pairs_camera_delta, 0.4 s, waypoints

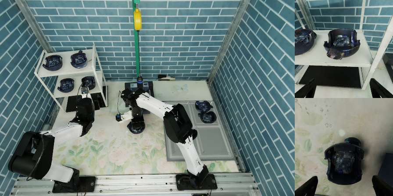R -66 146 920, -8 64 76, -21 -76 62, 91. L -337 -3 903, -25 -58 78, 97 -16 19, 90. Camera 896, 1 -62 -78

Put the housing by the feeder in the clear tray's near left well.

R: position x=+0 y=+1 z=+0 rotation rx=-0.1 ry=+0.1 rz=+0.1 grip=+1 | L: position x=-3 y=-21 z=-12 rotation rx=+4.6 ry=+0.4 rz=-0.7 grip=+1
